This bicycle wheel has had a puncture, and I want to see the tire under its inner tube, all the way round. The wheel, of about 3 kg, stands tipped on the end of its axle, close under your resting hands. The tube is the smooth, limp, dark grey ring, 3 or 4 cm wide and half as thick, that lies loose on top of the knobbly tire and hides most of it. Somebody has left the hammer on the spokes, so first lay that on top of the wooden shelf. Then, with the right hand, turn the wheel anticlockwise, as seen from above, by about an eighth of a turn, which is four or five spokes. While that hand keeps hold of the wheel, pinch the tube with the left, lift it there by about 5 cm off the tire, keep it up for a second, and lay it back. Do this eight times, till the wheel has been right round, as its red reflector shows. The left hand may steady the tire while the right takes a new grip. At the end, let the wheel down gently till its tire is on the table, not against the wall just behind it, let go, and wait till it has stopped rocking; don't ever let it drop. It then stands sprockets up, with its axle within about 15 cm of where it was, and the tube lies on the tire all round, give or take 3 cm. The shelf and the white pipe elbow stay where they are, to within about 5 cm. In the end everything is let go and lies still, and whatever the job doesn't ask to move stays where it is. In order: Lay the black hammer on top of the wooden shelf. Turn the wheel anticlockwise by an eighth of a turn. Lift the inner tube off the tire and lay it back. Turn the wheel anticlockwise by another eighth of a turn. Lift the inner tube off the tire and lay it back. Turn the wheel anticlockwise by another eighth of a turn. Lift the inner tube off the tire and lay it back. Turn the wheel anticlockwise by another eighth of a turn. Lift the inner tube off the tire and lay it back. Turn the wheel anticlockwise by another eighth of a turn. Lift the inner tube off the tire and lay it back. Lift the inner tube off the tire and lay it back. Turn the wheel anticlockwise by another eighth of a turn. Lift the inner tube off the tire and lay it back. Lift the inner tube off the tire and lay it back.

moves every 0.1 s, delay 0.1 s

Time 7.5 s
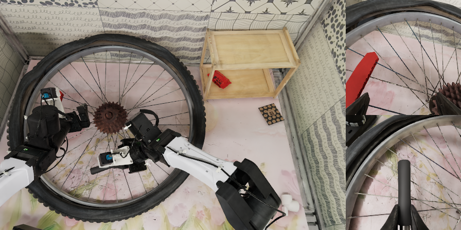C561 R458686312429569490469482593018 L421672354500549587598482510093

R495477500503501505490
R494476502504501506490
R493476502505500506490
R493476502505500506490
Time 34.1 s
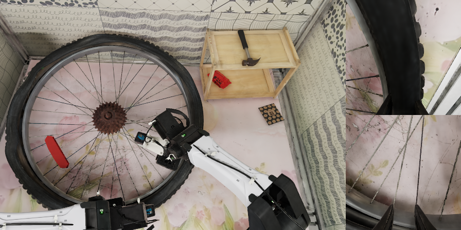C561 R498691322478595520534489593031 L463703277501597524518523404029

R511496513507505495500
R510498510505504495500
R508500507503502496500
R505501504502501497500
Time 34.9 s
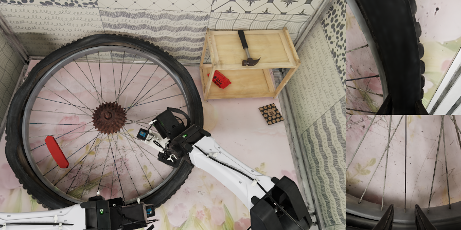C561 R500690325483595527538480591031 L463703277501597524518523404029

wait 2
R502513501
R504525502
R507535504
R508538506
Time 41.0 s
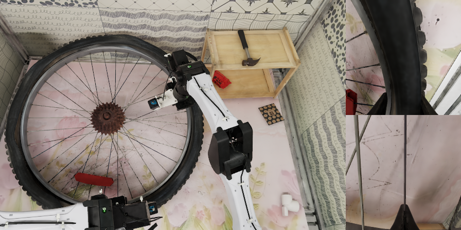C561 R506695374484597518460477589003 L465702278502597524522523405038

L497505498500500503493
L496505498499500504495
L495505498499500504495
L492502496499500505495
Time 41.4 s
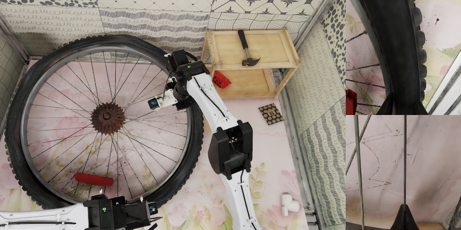C561 R506695374484597518460477589003 L465702278502597524521523405029

L488498495499500506505
L486490493498500507500
L484482492498499507500
L486475492498499505500
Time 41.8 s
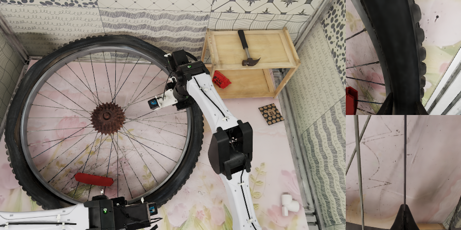C561 R506695374484597518460477589003 L465700277499597524521523405028

L488471492499499503500
L496473495500499499500
L502477497501499496500
L502485498500500497500
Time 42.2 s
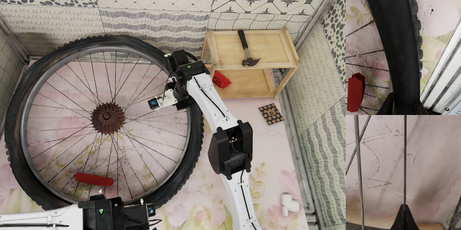C561 R506695374484597518460477589003 L463693275497597523520523405028

L502490499
L502493499
L502494499
L502494499
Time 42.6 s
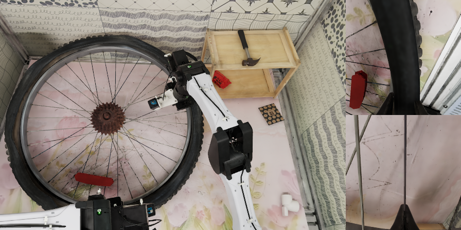C561 R506695374484597518460477589003 L463692275497597523520523405028

L502494499
L502495499
L502496499
L502498499
hold
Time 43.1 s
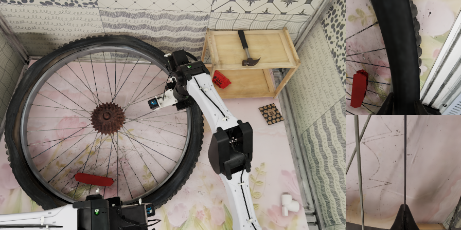C561 R506695374484597518460477589003 L463691275498597523520523405028

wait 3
L500506501
L500512501
L498521501
L496529502
L495529502
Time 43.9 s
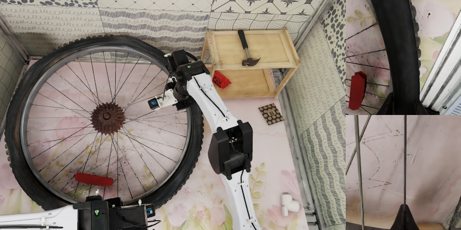C561 R506695374484597518460477589003 L464692275500597523521523405028

L494527502
L492523502
L491521502499499504500
L489519502499499505500
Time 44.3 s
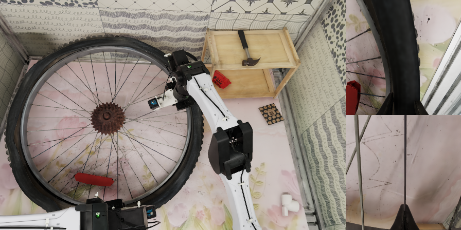C561 R506695374484597518460477589003 L465697275504597524520523405028

L489519502499499505500
L488519502498499506500
L487519502498499506500
L487519502498498506500
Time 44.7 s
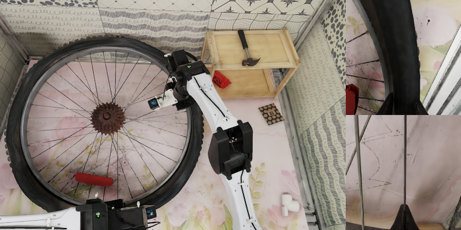C561 R506695374484597518460477589003 L465699276505597525520523405028

L486520502498498506500
L487518501498498507500
L486517501498498507500
L486515501498498507500
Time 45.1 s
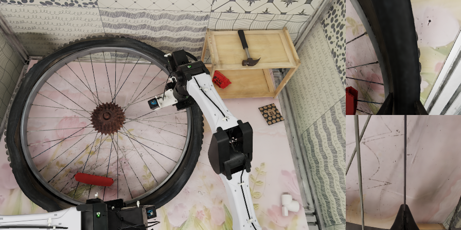C561 R506695374484597518460477589003 L466700276506597525520523405028

L486514501498498506500
L486514500498498507500
L486514500498498507500
L487512500498498506500
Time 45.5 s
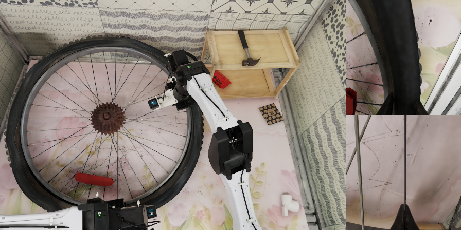C561 R506695374484597518460477589003 L465701276505597525520523405028

L488509499498498505500
L488506499499499505500
L489506499499499505500
L489505499499499505500
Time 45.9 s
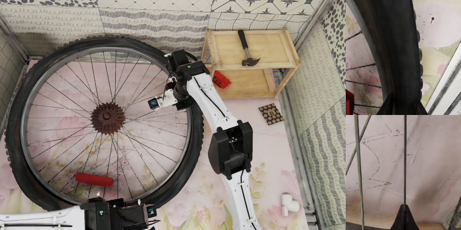C561 R506695374484597518460477589003 L465702276504597524520523405028

L489505499499499505500
L489505499499499505500
L489505499499499505500
L489505499499499505500
L489505499499499505500
L489505499499499505500
L489505499499499505500
L489505499500499505500
R501498500501500500529 L495502499500499502500
R501496499502500501529 L500500500500500500500
R500480496504501501520
R498460495508501502500
R497443491509502503500
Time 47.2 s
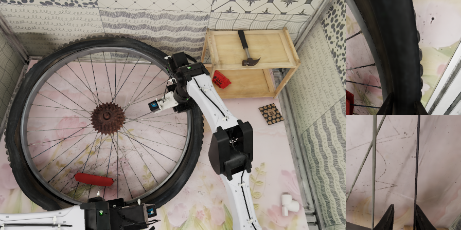C561 R507696371484598514460481589031 L465702276504597524520522405028

R496436485508502504500
R498450469503510504500
R499466457498518504500
R498486441496529506500
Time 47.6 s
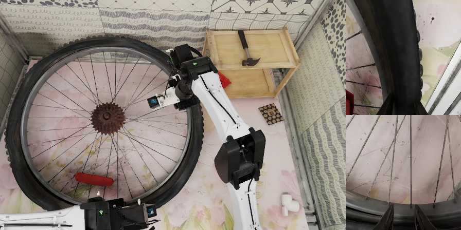C561 R507680363481597517464477590031 L465702276504597524520522405028

R493497435499538509500
R485507436502545511500
R477509445507549512500
R473513463510548512500
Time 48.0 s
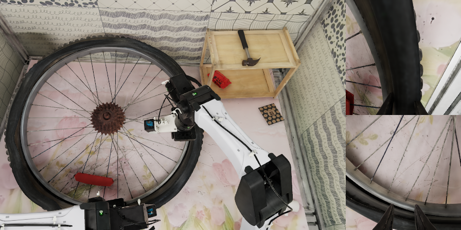C561 R506681334483598510494488599031 L465702276504597524520522405028

R473518475510546511500
R480518494510538510500
R485516505510531509500
R490506515511521507500
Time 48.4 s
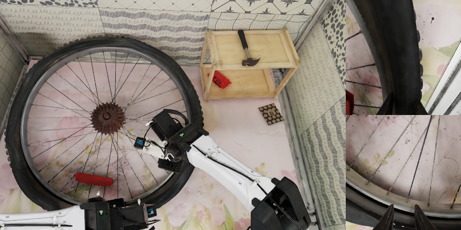C561 R500690317484598516529489595031 L465702276504597524520522405028

R492496519511514506500
R491491518511508505500
R493491516510505504500
R494492514510504504500
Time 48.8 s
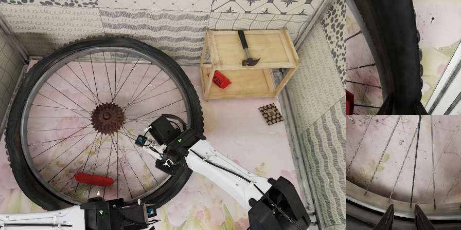C561 R499692318484597519541489590031 L465702276504597524520522405028

R495492514510503503500
R495493512508502503500
R496495509506501502500
R497498506503501501500
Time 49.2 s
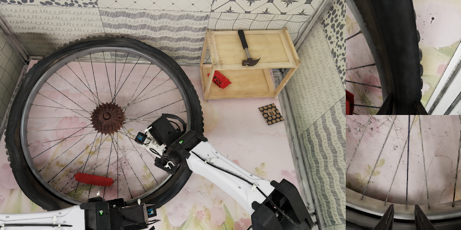C561 R498691321483595526544484588031 L465702276504597524520522405028

R499500502
hold
hold
hold
